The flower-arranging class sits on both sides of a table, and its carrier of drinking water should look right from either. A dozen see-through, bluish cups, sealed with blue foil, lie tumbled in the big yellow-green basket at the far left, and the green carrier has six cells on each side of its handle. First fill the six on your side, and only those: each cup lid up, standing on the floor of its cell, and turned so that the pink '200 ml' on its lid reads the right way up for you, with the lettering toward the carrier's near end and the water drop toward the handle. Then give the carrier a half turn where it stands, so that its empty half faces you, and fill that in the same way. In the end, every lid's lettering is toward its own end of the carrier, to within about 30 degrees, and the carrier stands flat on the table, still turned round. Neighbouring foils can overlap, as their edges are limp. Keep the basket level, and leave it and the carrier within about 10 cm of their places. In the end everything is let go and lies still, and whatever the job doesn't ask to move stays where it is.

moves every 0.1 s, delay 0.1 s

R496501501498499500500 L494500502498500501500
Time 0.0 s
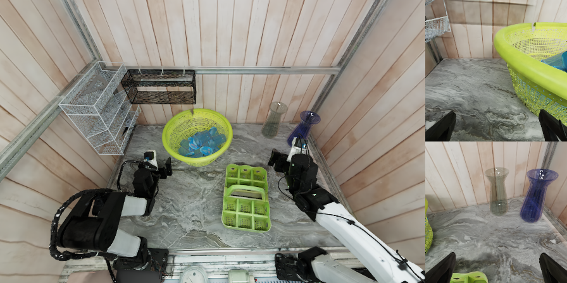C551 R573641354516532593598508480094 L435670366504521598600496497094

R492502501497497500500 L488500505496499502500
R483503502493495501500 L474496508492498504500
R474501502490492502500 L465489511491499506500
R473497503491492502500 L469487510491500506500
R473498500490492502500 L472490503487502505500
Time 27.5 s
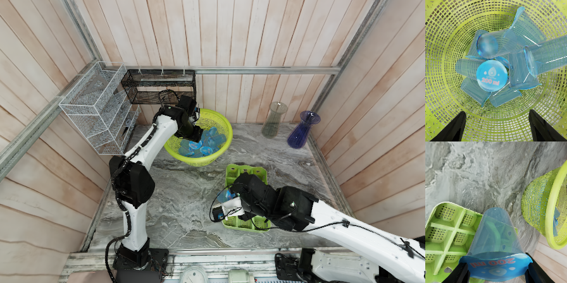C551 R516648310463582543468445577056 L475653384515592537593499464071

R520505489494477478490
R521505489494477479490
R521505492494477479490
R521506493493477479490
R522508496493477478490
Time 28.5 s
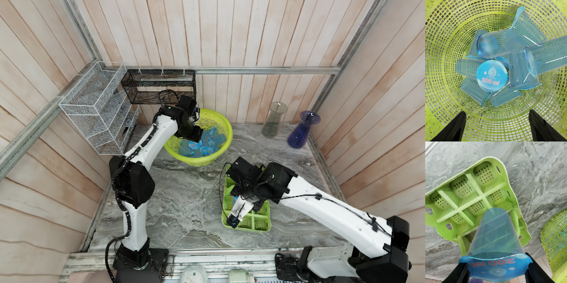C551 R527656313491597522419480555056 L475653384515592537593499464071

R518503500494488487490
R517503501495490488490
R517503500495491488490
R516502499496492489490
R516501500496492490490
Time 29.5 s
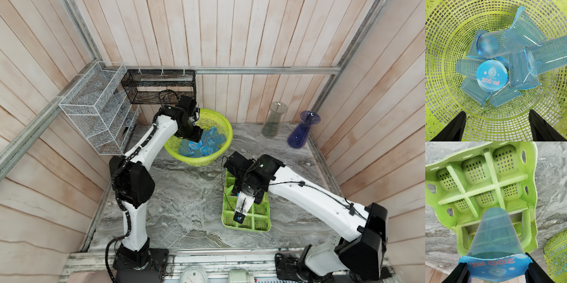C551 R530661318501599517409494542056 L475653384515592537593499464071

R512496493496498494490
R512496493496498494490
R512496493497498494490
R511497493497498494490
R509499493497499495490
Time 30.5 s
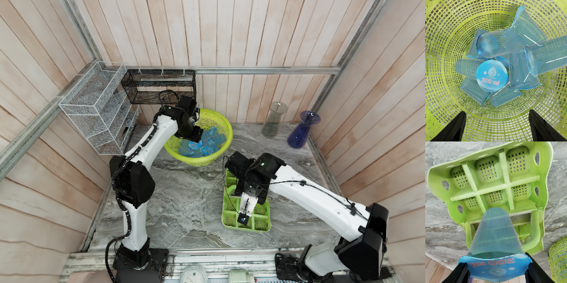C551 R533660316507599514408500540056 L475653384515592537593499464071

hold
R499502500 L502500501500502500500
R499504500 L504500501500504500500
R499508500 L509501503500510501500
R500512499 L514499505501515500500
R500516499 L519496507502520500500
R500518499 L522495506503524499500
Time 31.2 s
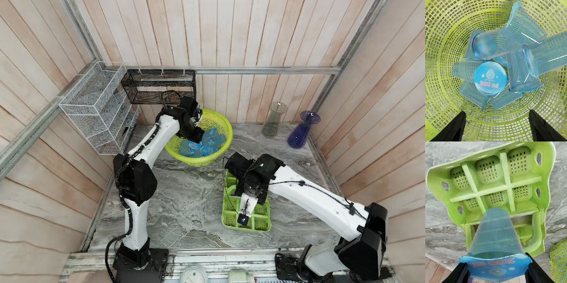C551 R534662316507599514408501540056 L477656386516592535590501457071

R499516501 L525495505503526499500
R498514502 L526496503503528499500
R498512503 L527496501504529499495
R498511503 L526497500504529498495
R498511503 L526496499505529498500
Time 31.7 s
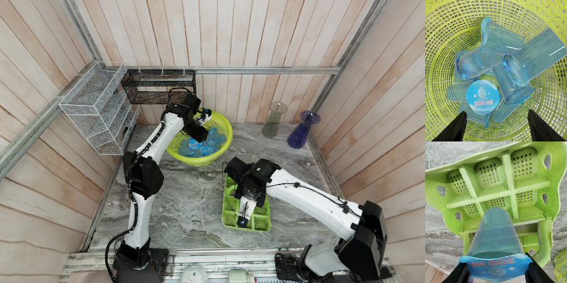C551 R534667316508599513408502540056 L484657390525591532573503432068

R499511503 L526496500506529497500
R499515502 L526496499506529497500
R500518501 L527496498506529497500
R499523501 L527496498507529496500
R499526502 L526497496507529496500
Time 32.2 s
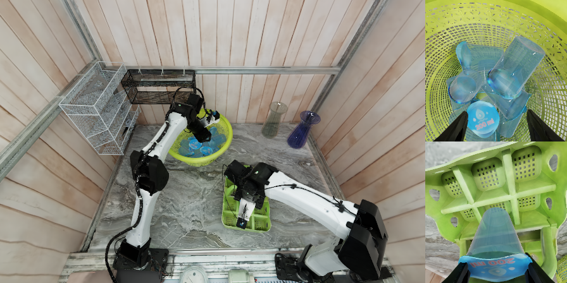C551 R534672316508599513408502540056 L491659392535589528548508413066

R498527503 L525498494507528496495
R498528503 L526497495508528495495
R497522504 L524498495507524495500
R497518503 L523499496506521495500
R498511503 L521502497504515496500
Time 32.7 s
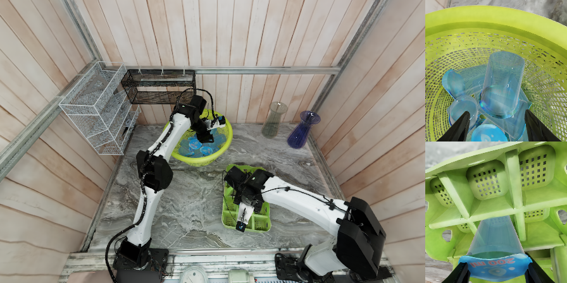C551 R534681315507599513408501540056 L498661392544587522520514403062

R499508502 L521504499503511496500
R500506501 L521509499502507496500
R500505500 L521509501501505496500
R501505500 L519508502501503496500
R501505499 L517506503501502496500
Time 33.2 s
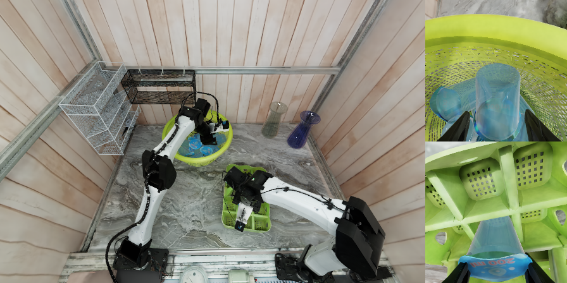C551 R533682316506599515408500540056 L503667392546587519511516402062

R501505499 L516504503501502496500
R501504500 L514502502501502496500
L514503502501501496500
L513501501501501496500
L512499500501501496500
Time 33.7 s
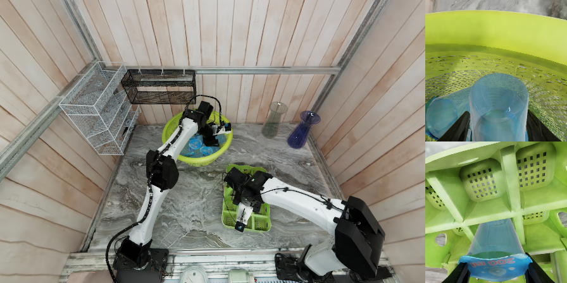C551 R534683316506599515408500540056 L505671394547586520510517402062

L511499500500501496500
L511501500500500497500
L510500499499500497500
L510500499499500497500
L508499499499500497500
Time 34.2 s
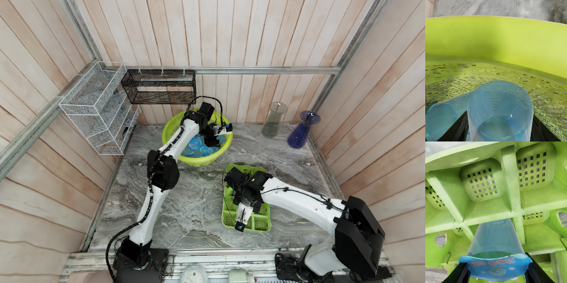C551 R534683316506599514408500540056 L507673394547586520509518402062

L507496499500500497500
L507493499500500497500
L507493499500500497500
L506493499500501497500
L505495499
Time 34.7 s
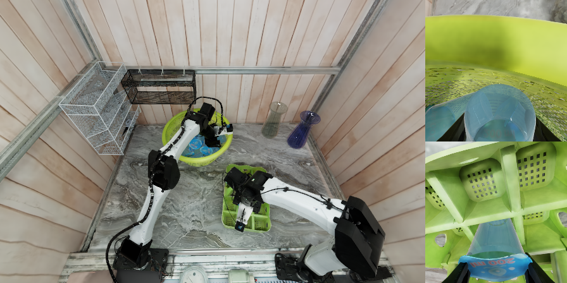C551 R534683316506599514408500540056 L508673394548586520510517402062

L503498498
L501501498
L500502498
L500502499
L500502499
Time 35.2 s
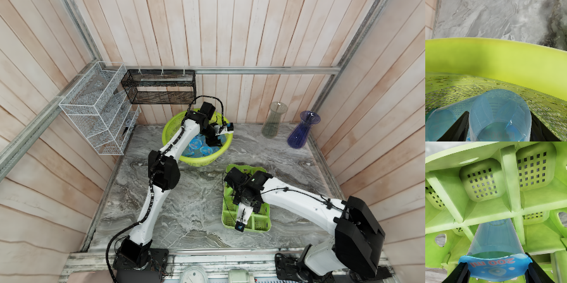C551 R534683316506599514408500540056 L509671394550584520509518402062

hold
hold
hold
hold
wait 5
L499499500501499500460
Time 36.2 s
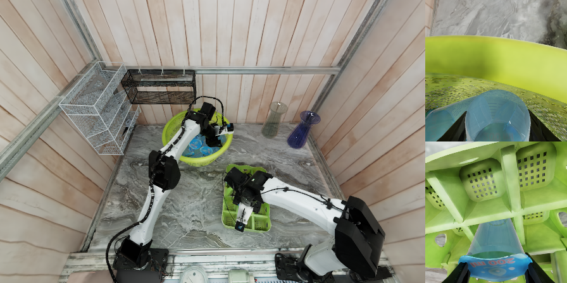C551 R534683316506599514408500540056 L509672394550585519509517402062

L499500500500500500460
L499500501501499500460
L499499501501499500460
L499499500500500500460
L499499500500500500460
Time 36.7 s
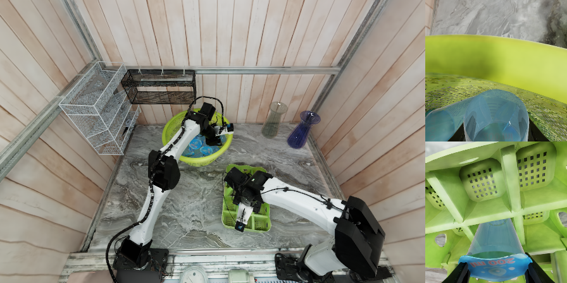C551 R534683316506599514408500540056 L509672394550585519509517402047

hold
hold
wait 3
R501501499499500499514
R501501499499500499512
R501501499499500499511
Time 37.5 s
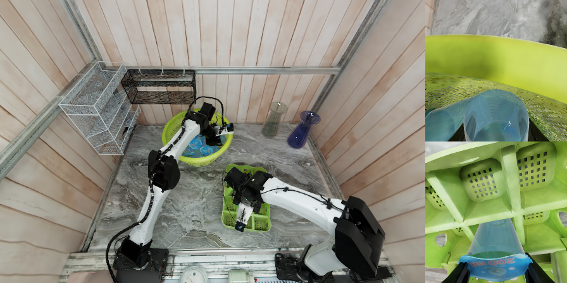C551 R534683316506599514408500540062 L509672394550585519509517402047

hold
R498500499
R498498499
R498491499
R498486498
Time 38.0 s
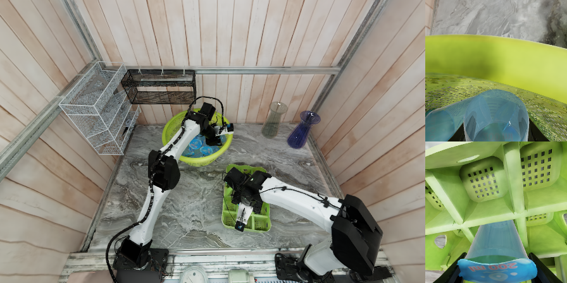C551 R534684316508599514408501540068 L509672394550585519509517402047

R497473498
R496460498501500502500
R493453498504501506500
R493452494505503508500
R490458492507505513500
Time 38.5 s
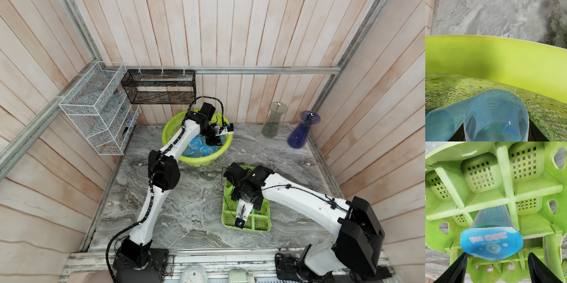C551 R533676317506599516408499540068 L509672394550585519509517402047

R485463494509507517500
R481470496510508521500 L497496499
R477474498511509524500 L494493498499500501490
R476478499511510525505 L485485494498500502490
R474478502511510527505 L478478490496500502490
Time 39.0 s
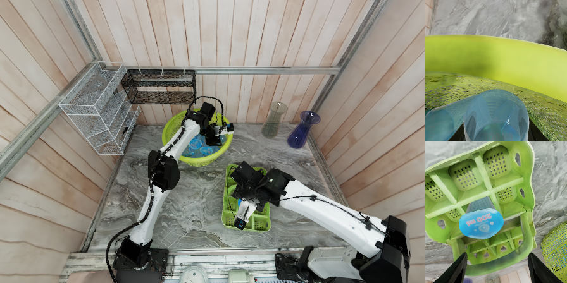C551 R530665316489596526414478545068 L509671393549585518509516402047

R474478504511510528505 L473473488495498501490
R474478505511510528500 L471464485495496501490
R476480505509508523500 L474468486495495501490
R476479506509508523500 L477460482494491500490
R477478507509508524500 L480456479493487499490
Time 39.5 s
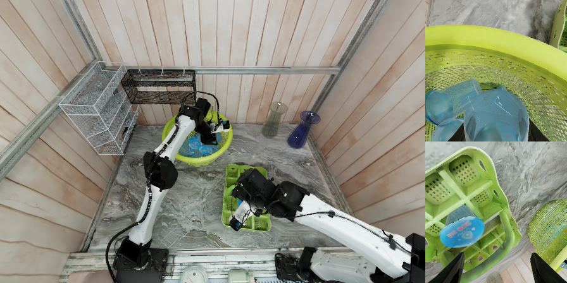C551 R525662315471588538427454550074 L502664388548587513510509401047

R480480506508507522500 L485458482495487498490
R479477507509508525500 L491453480495483496490
R477476509510509527500 L494453478493480496490
R480477507509507524500 L497466484493483497490
R479474509510507525505 L499469484492481497490
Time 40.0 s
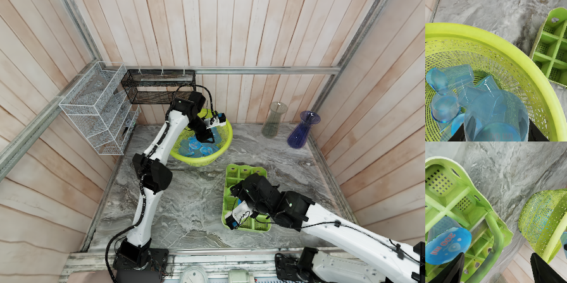C551 R522661316459578547442438553074 L498650381548587513527499404047

R479471512511509528505 L502471481491479496490
R479471513512510531500 L504475477487477496490
R480469514512511533500 L505471476488475496490
R480463516513511534500 L506469480489474495490
R481459517514512535500 L506472481488474495490
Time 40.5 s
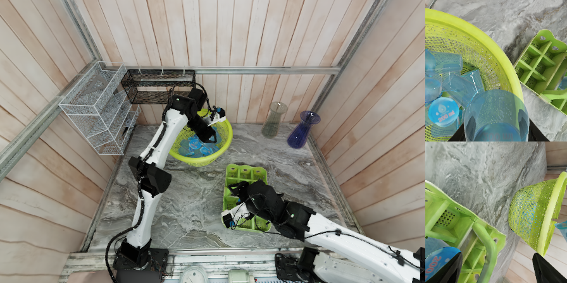C551 R518662318447564556463423553078 L499643373548587511549484414047

R483456518514512536505 L507475482488473495490
R486454517514512536505 L508478483488473495490
R489451517515511537500 L510480483488473496490
R490448516515511537500 L511483484488474496490
R492447515515511538500 L512487485487474496490
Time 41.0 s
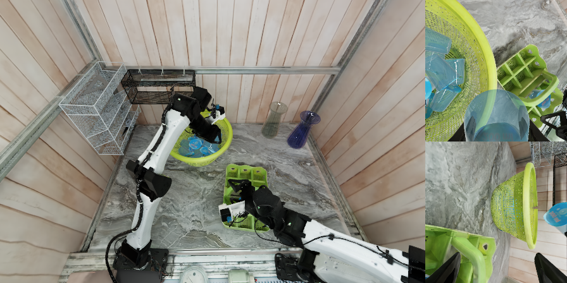C551 R515658323440541568493412547083 L503638366548587509570468437047

R494446514515511538500 L512487486487473496490
R498447512515510538505 L512487485487473497490
R501445510515510538505 L512488485488473497490
R504443508515510539500 L512489484488473497490
R506442506515509539500 L513489484488473497490
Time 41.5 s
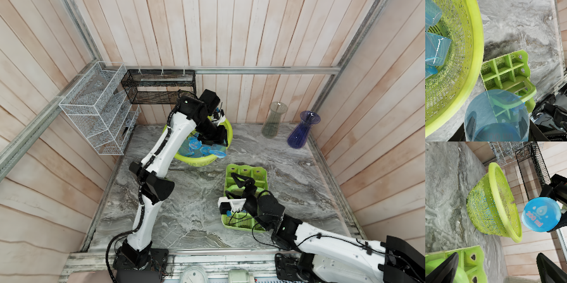C551 R514652327440515578525411537088 L509637359548588506584457467047

R509444504515508539500 L514488486489473496490
R510446502514508537500 L514489488491475496490
R510450500512506533500 L510491491493479497490
R511453498511505529500 L508490494496482497490
R512458497510504526500 L507489496498485497490
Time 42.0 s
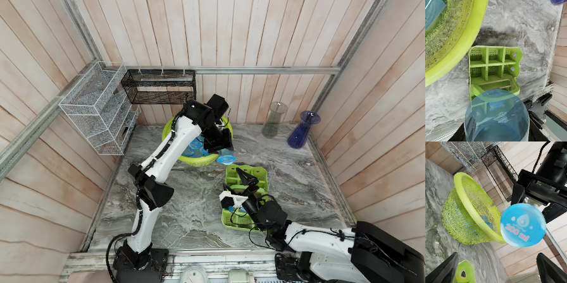C551 R516644330447491584553419525088 L513637351547588503588453498047

R511465496509503523500 L506490496498487498490
R509469496507502521500 L506490496499489498490
R508471495507502519500 L505491498500490498490
R508472495507501519505 L504491497501491498490
R508474495506501518505 L504491497501491498490
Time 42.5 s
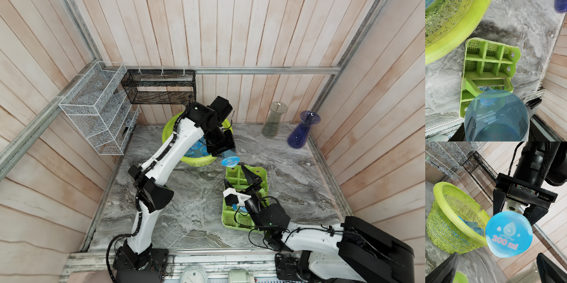C551 R518639330452479585565426518089 L515637349547588502587453513047

R508477495505501516500 L504490498502493498490
R507477495505501514500 L503490501503495497490
R505480495504500512500 L502491503504497497490
R504483495503500510500 L501491504504498498490
R504483495503499510500 L501490504505498498490
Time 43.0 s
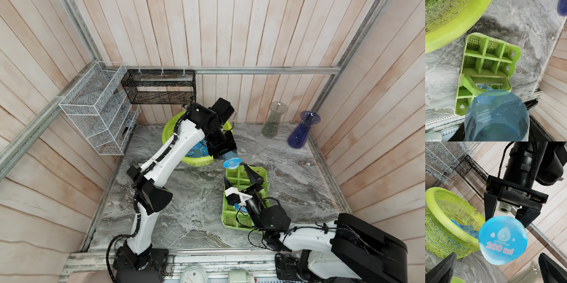C551 R519637330455474586570430516092 L516638347547588502587454519047

R503484495503499510500 L501490504505498498490
R503485496503499508500 L501491504504498498490
R503488497502500506500 L501493502503499498490
R502492498501500504500 L501497501
R501495499
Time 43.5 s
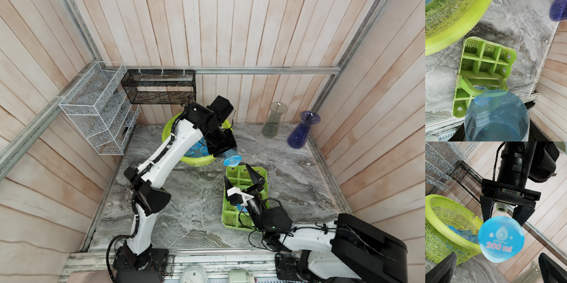C551 R519634329457470585574435515092 L516635348548587507585451519047

R501496499 L501503500
R500498500 L500503500
L500503500
L500502500
L500502500
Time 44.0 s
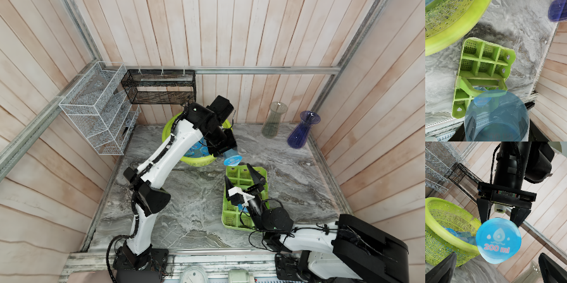C551 R520633329457469585576436515092 L516634348549587507585451518047

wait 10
R499499502501500498500
R498499504
R496497509501499496500
R494495513502499495500
R493496517502499493500
R492497517501498493500
R491501516500498492500
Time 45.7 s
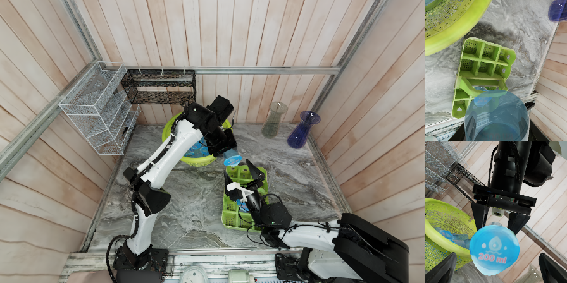C551 R519630332457468584575435513092 L516635348548587507585451518047

R491505515500498493500
R492506513500498494500
R493508512499498495500
R494507511499498495500
R495505509500499496500
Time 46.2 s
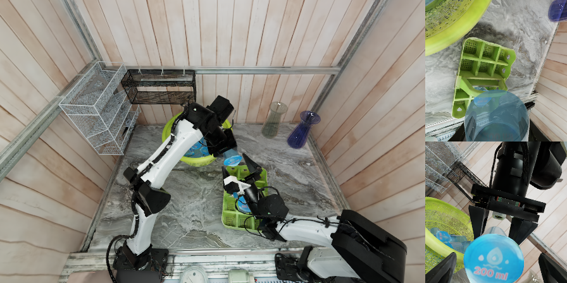C551 R517629337455469584572432514092 L516635348548587507585451518047

R496506510500499497500
R496506510
R497505508
R497503505
R498504504
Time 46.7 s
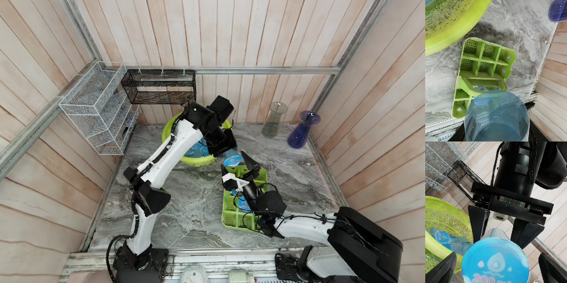C551 R516629339454470583571431514092 L516635348548587507585451518047

R498505504
R498505504
R499505504
R499503503
hold
hold
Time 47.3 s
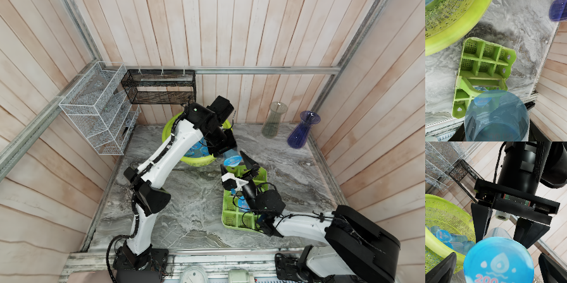C551 R515631340453471583570430515092 L516635348548587507585451519047

hold
hold
hold
R501500500500500500460
R501500500500500500460
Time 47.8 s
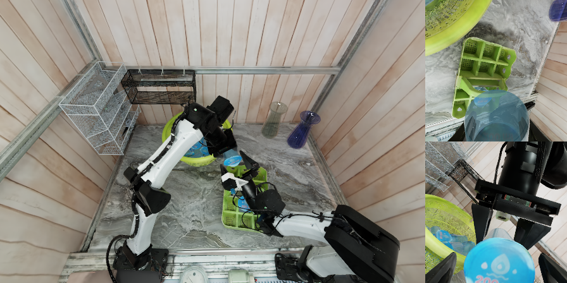C551 R515631340453471583570430515083 L516635348548587507585451519047

R501500500500500500460
R500500499500500500460
R500500499500500500460
R500500499500500500460
hold
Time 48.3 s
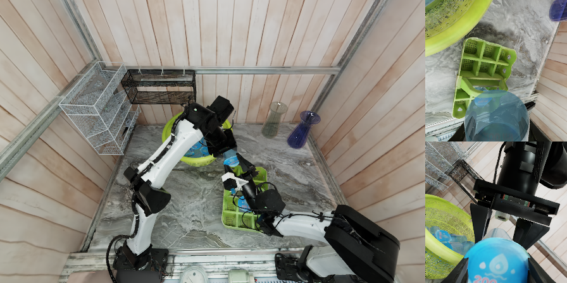C551 R515630340453470583570430515058 L516635348548587507586452518047

L500499500500500500530
L500499500500500500530
L500499500500500500526
hold
R501498499
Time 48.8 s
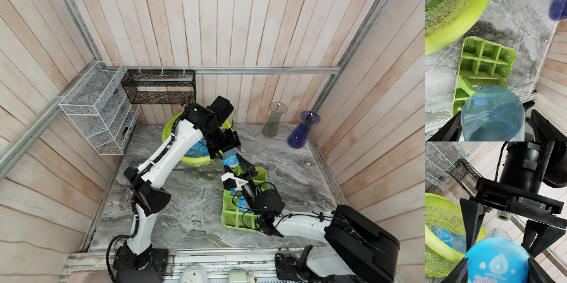C551 R515631341453471583569430515058 L517635348549587506585451518075

R501498500
R501498500 L499499504
R501498499 L498499508
R501500496498501501490 L493494513503500500500
R502501494496501502490 L488490516505501500500
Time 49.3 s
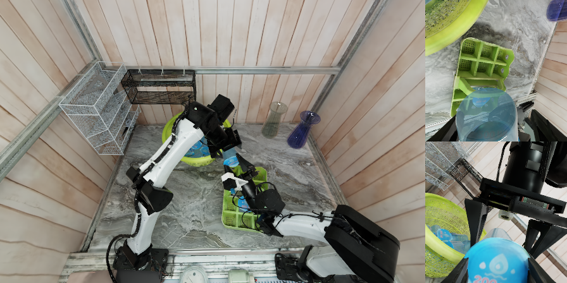C551 R515631341453471583569430515058 L517634349549587507585450518075

R504507487490503503490 L477481518510502500500
R507512481484504504490 L472473518514503500500
R507512484486504504490 L476480511511504501500
R508519485482505504490 L472474511515505502500
R508529485477506504490 L468470513519506503500
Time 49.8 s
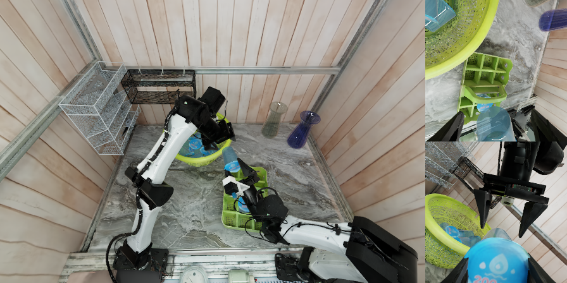C551 R516631335455478587572433520058 L511629355550585514585448512075

R506528486479505502490 L470473511518505503500
R506527485478505503490 L467478517519507505500
R505530485476506503490 L466487524520509508500
R503527487479505502490 L473493525517508508500
R501520487480505503490 L474503528515508510500
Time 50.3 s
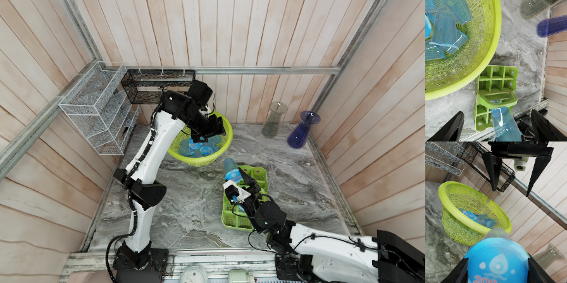C551 R517640328458498591574441533058 L501625361547585524588452498075

R499514489481505504490 L477509529515509511500
R496509487481504505490 L478514531514510511500
R496507487481504505490 L476521533512509513500
R496507487480505504490 L476518533514510513500
R496507487480505504490 L478521532513510513500
